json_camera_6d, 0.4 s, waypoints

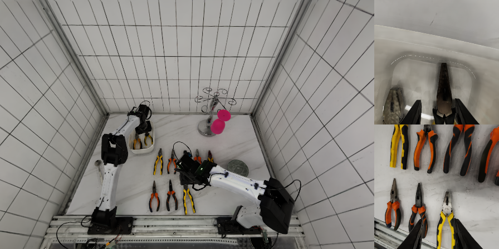R -7 273 801, -30 38 87, 95 4 31, 41. L -293 46 1095, -10 37 92, 94 -26 21, 41. Camera 899, 0 -65 -76
{"right": {"position": [-0.007, 0.273, 0.801], "rotation": [-0.081, -0.922, 0.378, 0.951, 0.042, 0.306], "gripper": 0.041}, "left": {"position": [-0.293, 0.046, 1.095], "rotation": [-0.316, -0.891, 0.326, 0.943, -0.257, 0.211], "gripper": 0.041}}

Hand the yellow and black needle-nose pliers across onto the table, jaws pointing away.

{"right": {"position": [-0.009, 0.268, 0.797], "rotation": [-0.077, -0.932, 0.355, 0.947, 0.043, 0.317], "gripper": 0.042}, "left": {"position": [-0.291, 0.048, 1.095], "rotation": [-0.310, -0.891, 0.331, 0.944, -0.249, 0.215], "gripper": 0.042}}
